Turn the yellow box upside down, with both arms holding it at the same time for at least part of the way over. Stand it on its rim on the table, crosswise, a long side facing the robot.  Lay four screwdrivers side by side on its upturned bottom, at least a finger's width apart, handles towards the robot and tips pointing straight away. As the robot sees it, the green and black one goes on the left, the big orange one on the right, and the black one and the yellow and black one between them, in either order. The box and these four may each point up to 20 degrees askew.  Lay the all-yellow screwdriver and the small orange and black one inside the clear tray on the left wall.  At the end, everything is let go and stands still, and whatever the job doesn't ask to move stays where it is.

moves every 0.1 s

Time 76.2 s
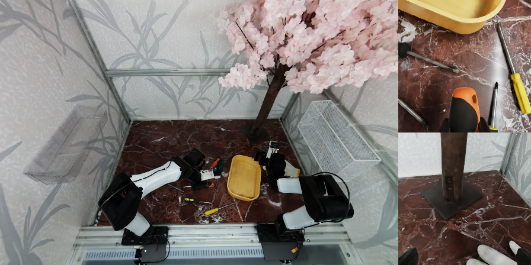C549 R594694382518528594598497482095 L506699334552586498513490401023

L425457512491472510490
L422450512494470508490
L421447509497468505490
L420448506498467504490
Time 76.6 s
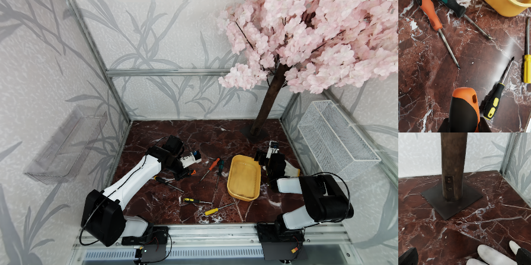C549 R594694382518528594598497482095 L483682343546588513545490411023

L420449503500465504490
L422450502501465503490
L423449501504465503490
L424448501506464503490
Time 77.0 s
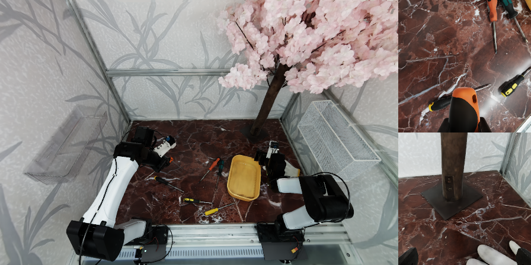C549 R594694382518528594598497482095 L458665348534587535576496435023

L425447500508465503490
L426446500509465503490
L427446501509467504490
L428446502509468504490
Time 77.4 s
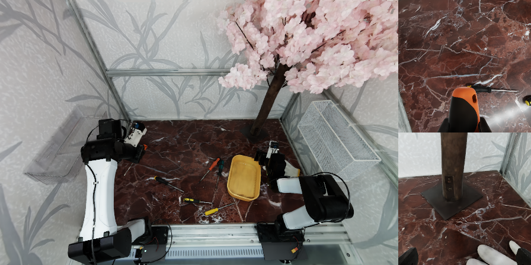C549 R594694382518528594598497482095 L433645351514582556595506468023

L427449504508470505490
L426453505507471505490
L424457505507473505490
L423458504507475506490
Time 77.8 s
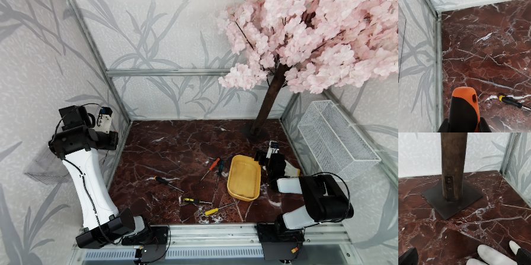C549 R594694382518528594598497482095 L408628355489576565599514500023

L417460505508476507490
L414461507508477508490
L415469507509480509490
L419477506509483510490
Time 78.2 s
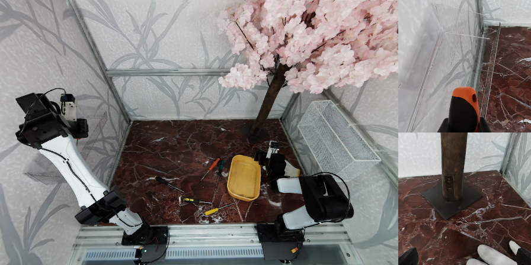C549 R594694382518528594598497482095 L380617358467568566594520526023

L442498500505488506490
L461510497503491504490
L483515495501496502490
L494512493500498502490
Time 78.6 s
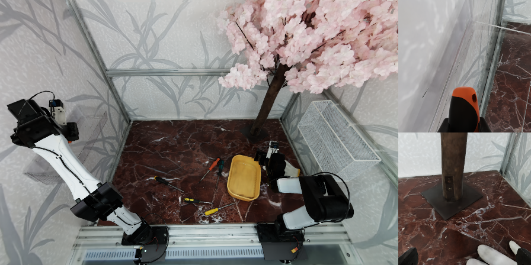C549 R594694382518528594598497482095 L368625358464571561592519533023

L498496493503498504490
L499485493505498506490
L499483494505498506490
L498486494504499505490
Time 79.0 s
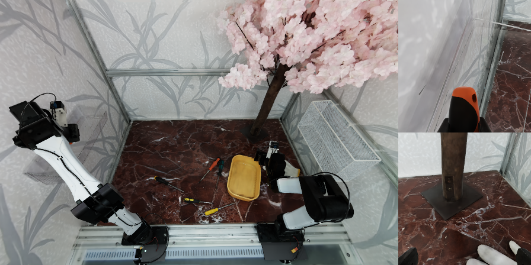C549 R594694382518528594598497482095 L368625358463570561592520533023

L498490495503499504490
L498490495503499504490
L499491495503499503490
L499492496502499503490
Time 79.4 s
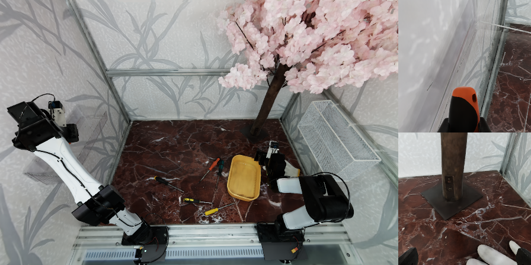C549 R594694382518528594598497482095 L368623356460567562591522535023

L499496498
hold
L499503501
L499503501
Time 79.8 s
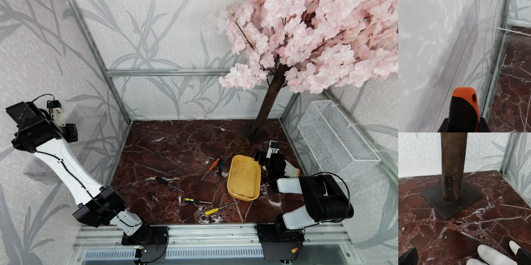C549 R594694382518528594598497482095 L368622356459566563591522535023

L499502501
L500502501
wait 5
L497503504501501501490
L494504506503500503490
L496512505502500502490
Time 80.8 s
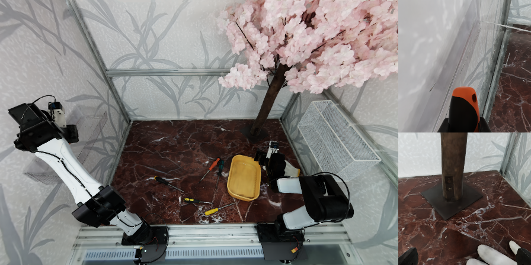C549 R594694382518528594598497482095 L366626357460567562591522535023

L500513502502500502490
L504508499502500502490
L505505497503500502490
L504500497503500503490
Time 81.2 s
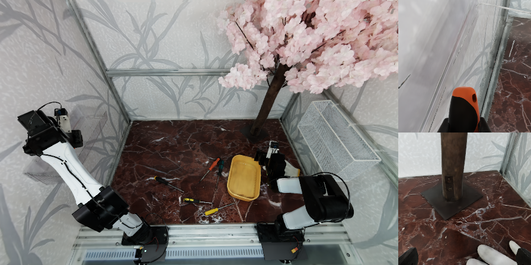C549 R594694382518528594598497482095 L367633357461569561591521535023

L503499498502500502490
L502494500502500502490
L501493500502500502490
L502493499502500502517
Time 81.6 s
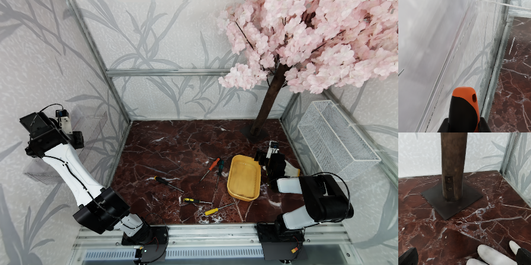C549 R594694382518528594598497482095 L367634356460568561591522535025

L502494499502500501517
L502494498502500501512
L503495498
L503496498
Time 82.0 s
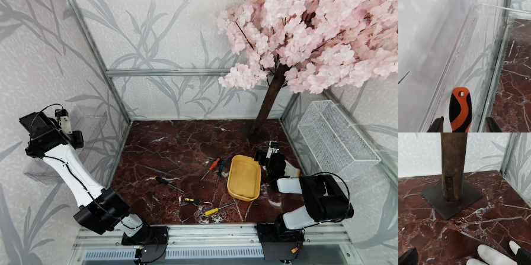C549 R594694382518528594598497482095 L367633356459567562591523535039

L503498499
L505504497498501497500
L507510496496501495500
L512508490493501492500
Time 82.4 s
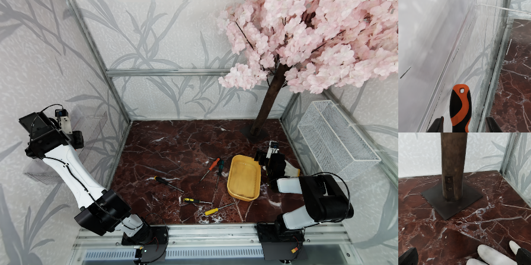C549 R594694382518528594598497482095 L368633355459568562591522535039

L517503485491501490500
L512473487496501495500
L506450492501500500500
L513461495501502500513
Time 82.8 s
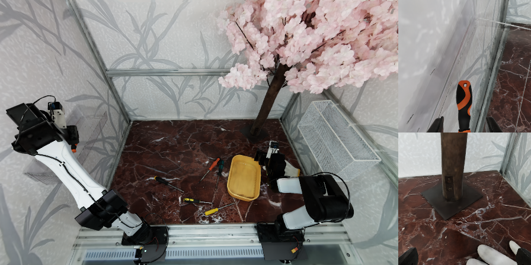C549 R594694382518528594598497482095 L370619353458565563590524536041

L524485493497503497513
L547518491490508491507
L564527491488511490500
L580528486489514492500
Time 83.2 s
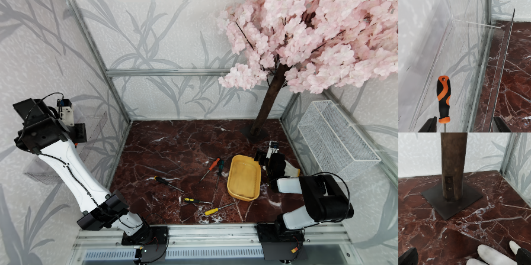C549 R594694382518528594598497482095 L384620353467570563594521526051

L585527480490515493500
L582531478490516494500
L577536479489517495500
L572545480488519495500
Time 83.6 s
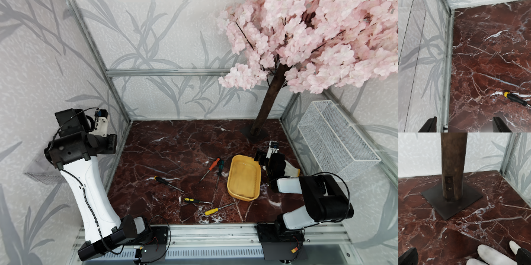C549 R594694382518528594598497482095 L414628347485576563598518502051

L569548481488520495500
L566550481489521496500
L566549484492522497500
L566550486494523498500
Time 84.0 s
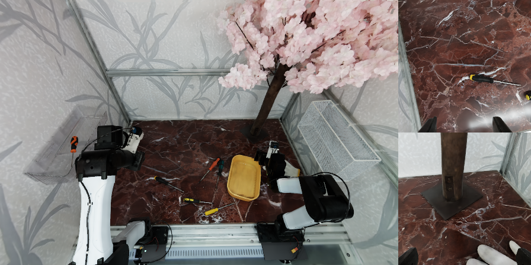C549 R594694382518528594598497482095 L439645340507583555595512471051

L566550489495523498500
L566550490496523498500
L567549491498523497500
L568548488499522497500
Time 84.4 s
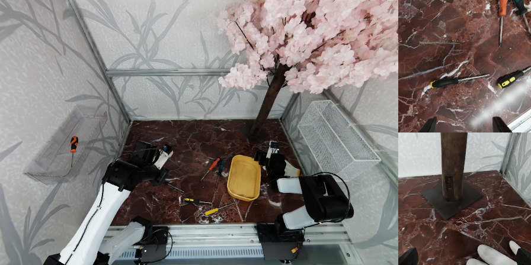C549 R594694382518528594598497482095 L462664333525586544580507441051

L570546486501522495500
L572543482503521493500
L573542478503520492500
L572539471504519490500
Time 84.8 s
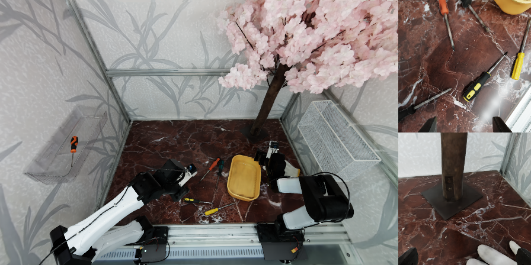C549 R594694382518528594598497482095 L485681323540586532559503419051

L572538467504519488500
L563541465503517489500
L555541465502515491500
L539540475501510495500
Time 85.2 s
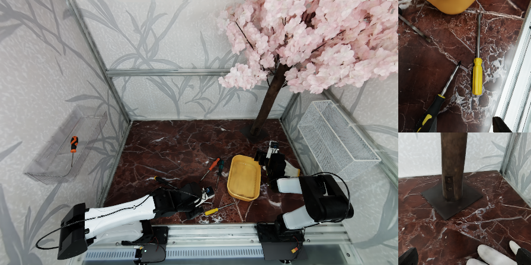C549 R594694382518528594598497482095 L502697308552583521538499407051

L527538483500506499500
L515528495
L509518501501499501500
L505508503
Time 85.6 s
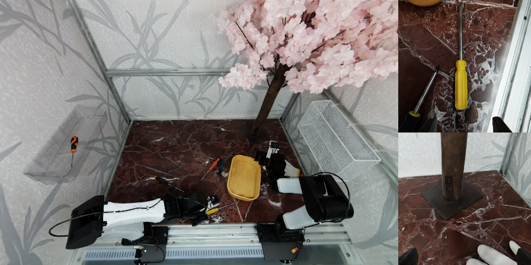C549 R594694382518528594598497482095 L507706305552583518534498406051

L503504503
L501504502
L499505502
L498506501501499503500
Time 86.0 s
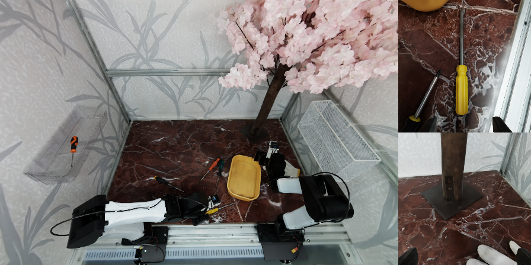C549 R594694382518528594598497482095 L508706305553583519535499406051

L498505501
L499503500
hold
hold
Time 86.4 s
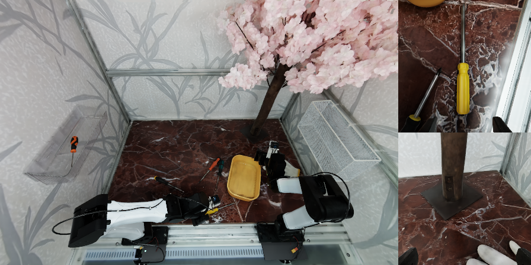C549 R594694382518528594598497482095 L507707305552583520535500406051

hold
hold
L511490503503502490500
L522480506506503479500
L518494506506503479500
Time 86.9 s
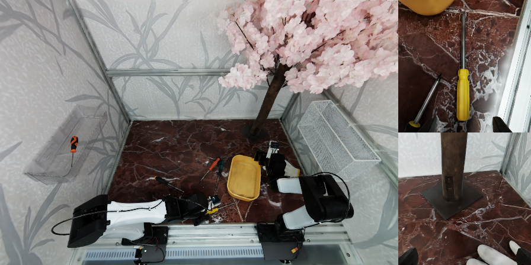C549 R594694382518528594598497482095 L509706306557579522535500406051

L513509505506503483500
L512519505503503490500
L515522506502502495500
L516515506501502497500
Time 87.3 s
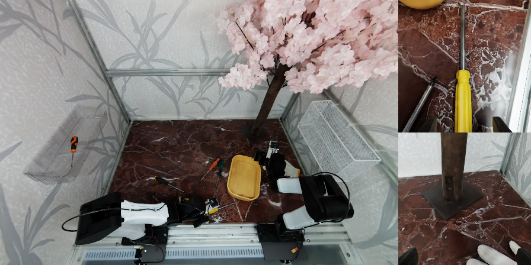C549 R594694382518528594598497482095 L510715306561576522534500406051

L514511505501502497500
L510505504501502497500
L507502503500502497500
L505499502500502497500
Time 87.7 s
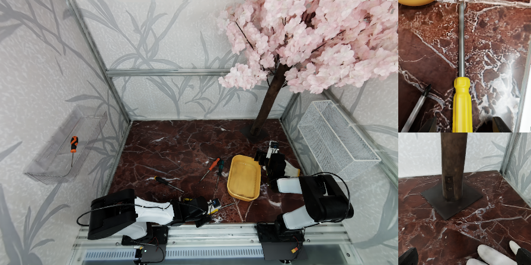C549 R594694382518528594598497482095 L512719307561576522534501406051

L503498502
L504497501500502497500
L505496502501502497500
L504501501500501498500
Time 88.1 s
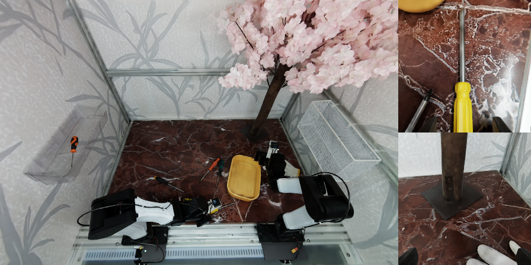C549 R594694382518528594598497482095 L513718308562575523534500406051

L503505501500501500500
L502505501
L502502501
L503498501
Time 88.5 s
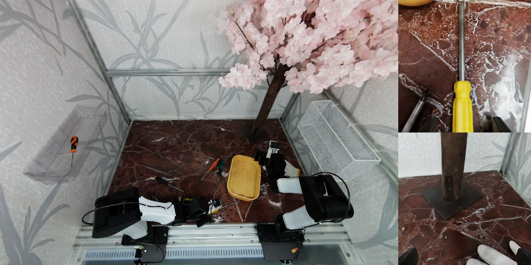C549 R594694382518528594598497482095 L513720308561576522534500406051

L503498501
L503498500500502498477
L503498500500502499477
L502499501500501499488
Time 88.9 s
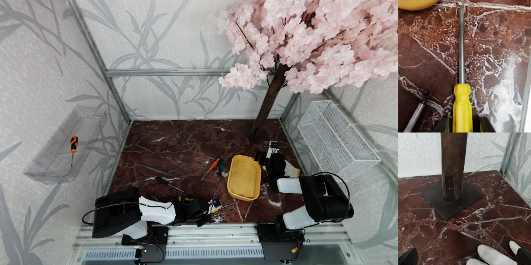C549 R594694382518528594598497482095 L514719308562575522533501406029

hold
hold
hold
L500499499499501500478
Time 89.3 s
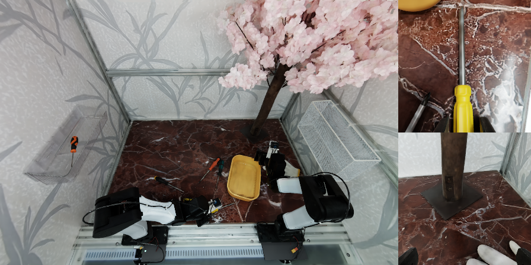C549 R594694382518528594598497482095 L514719308562575522533500406024

L500500500500501500478
L500500500500500500490
L500500500500500500492
L500500500500500500492
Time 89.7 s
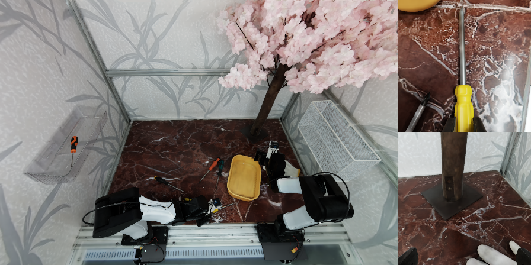C549 R594694382518528594598497482095 L514719308563575522533500405017

L500500500500500500492
L495504498499500503490
L490508497498500506490
L482507494496500511490
L475506491495500515490
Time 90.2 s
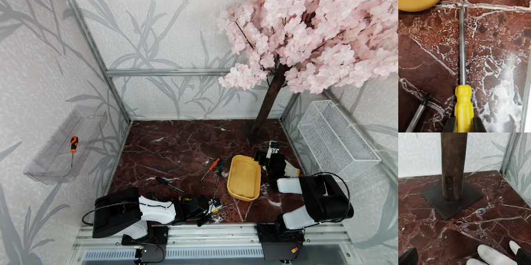C549 R594694382518528594598497482095 L514719308561576521533500405017

L476484492496501513490
L481463494498501509490
L476455501500500508490
L471454508501499508490
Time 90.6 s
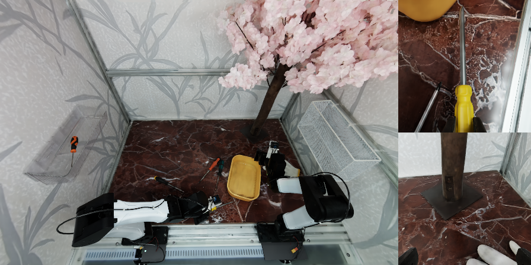C549 R594694382518528594598497482095 L510706308559578521533501405017

L453464519501495513490
L440470525500493516490
L431466528501490516490
L427460526502489514490
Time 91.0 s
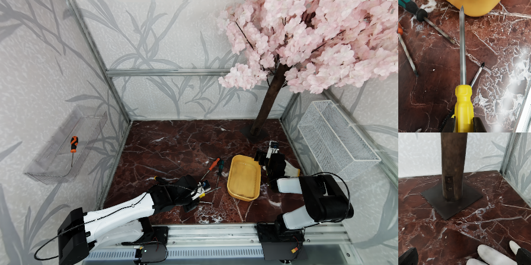C549 R594694382518528594598497482095 L495693320549582531544508411017

L425456521502489513490
L424454516502489512490
L425453511502489512490
L427452507502489512490
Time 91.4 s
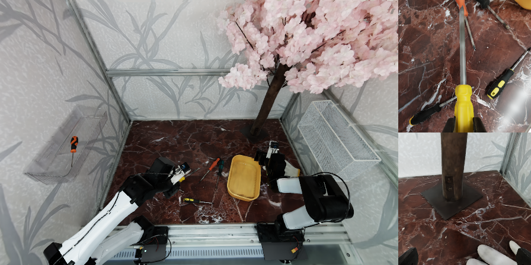C549 R594694382518528594598497482095 L471675331534582545561517422017

L431448505503488512490
L434446505504488511490
L437444506503487511490
L438443508503487511490
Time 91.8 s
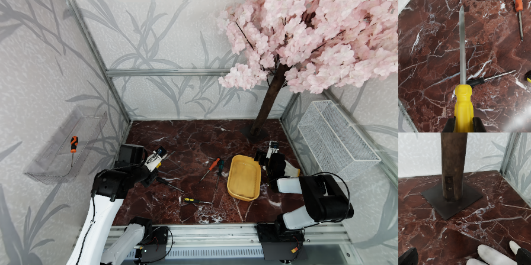C549 R594694382518528594598497482095 L448654336515579559574531440017

L440445511501488511490
L440447513501488511490
L439450513500489511490
L438451513500490511490
